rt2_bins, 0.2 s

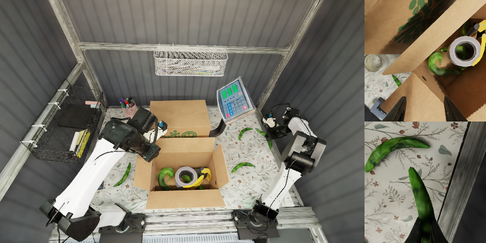R 417 -500 87, 32 8 -95, 27 -96 1, 13. L 215 163 299, 28 -22 -94, -69 -73 -3, 51. Camera -120 69 897, 63 -5 -77, -4 -100 3

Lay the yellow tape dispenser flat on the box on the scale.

0 128 128 127 128 128 128 255 120 110 114 128 125 113 114
